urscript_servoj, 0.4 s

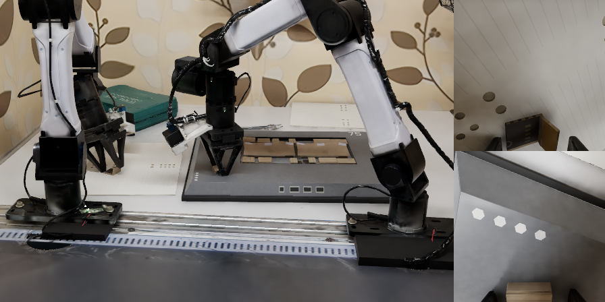R joints 62 118 88 -59 1 -53, 180 39 47, 0 1 -100, 90 43 1, 47. L joints 7 96 50 -57 19 29, 218 280 24, -15 -34 -93, -32 -87 37, 47. Camera -973 -93 534, 93 10 -37, 10 -99 0
servoj([1.0881, 2.0567, 1.5297, -1.0336, 0.0124, -0.9295]) # right
rq_move(126) # right
servoj([0.1182, 1.6672, 0.8674, -0.9867, 0.3256, 0.5137]) # left
rq_move(128) # left

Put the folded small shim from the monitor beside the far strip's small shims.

servoj([1.0880, 2.0541, 1.5331, -1.0534, 0.0212, -0.9397]) # right
rq_move(191) # right
servoj([0.1368, 1.6905, 0.8606, -0.9483, 0.3365, 0.5361]) # left
rq_move(133) # left
